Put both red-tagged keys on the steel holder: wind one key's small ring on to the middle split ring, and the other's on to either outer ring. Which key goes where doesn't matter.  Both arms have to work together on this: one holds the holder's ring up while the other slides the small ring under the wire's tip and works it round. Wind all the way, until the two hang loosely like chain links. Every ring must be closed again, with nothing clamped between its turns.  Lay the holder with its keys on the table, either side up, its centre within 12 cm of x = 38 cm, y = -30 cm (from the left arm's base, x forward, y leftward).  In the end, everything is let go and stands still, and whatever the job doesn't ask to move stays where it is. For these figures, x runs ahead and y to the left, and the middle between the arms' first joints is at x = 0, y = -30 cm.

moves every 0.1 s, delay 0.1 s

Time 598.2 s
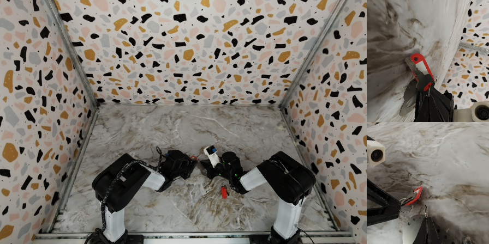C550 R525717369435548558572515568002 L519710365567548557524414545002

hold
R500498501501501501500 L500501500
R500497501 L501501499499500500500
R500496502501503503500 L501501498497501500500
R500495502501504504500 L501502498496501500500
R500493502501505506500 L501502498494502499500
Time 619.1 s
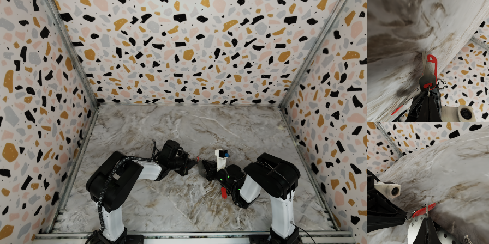C550 R527710367438524574575546548002 L519708363577554535520428567002

R501511499498496489500
R502513499498496487500
R503516500498495486500
R503518500497494485500
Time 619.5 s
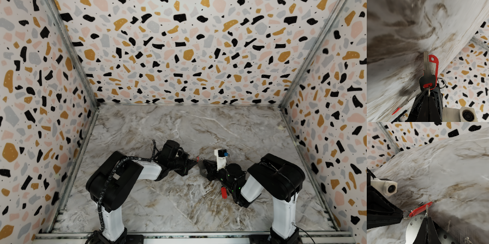C550 R529712367440531574579537549002 L519709362577554534520429567002

R502516500497494484500
R501514500498493484500
R500513500498493485500
R501515501497493485500
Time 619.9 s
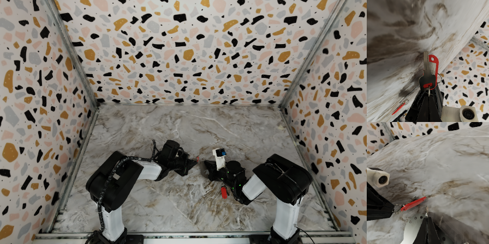C550 R530714367441538571581527552002 L519709362577554534520429567002

R501514501497494486500
R500511501498494487500
R499509500498495489500
R499507501498496491500
